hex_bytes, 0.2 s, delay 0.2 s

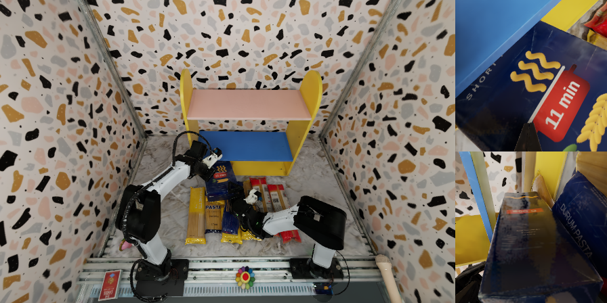R 25 785 422, -34 29 89, 6 96 -29, 94. L -68 758 509, 38 84 39, 72 0 -69, 0. Camera 880, 1 76 65, 100 -1 0

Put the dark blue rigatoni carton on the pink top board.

8037EC8687F580D80A00D800800800800800800FFF
